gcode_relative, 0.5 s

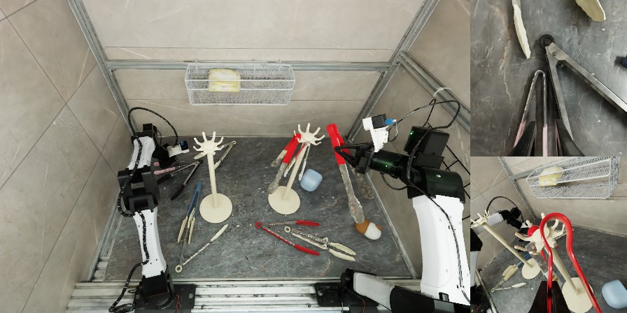R 303 -228 413, 65 69 -31, 60 -72 -35, 6. L 530 341 64, 26 -39 -88, -93 -34 -13, 21. Camera -115 85 886, 64 -2 -77, -1 -100 1

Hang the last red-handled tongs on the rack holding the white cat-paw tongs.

T1 G91 G1 X1.5 Y7.1 Z-7.1 A0.4 B0.0 C0.2 S0.0
T2 G91 G1 X0.0 Y0.0 Z0.0 A0.0 B0.0 C0.0 S21.3
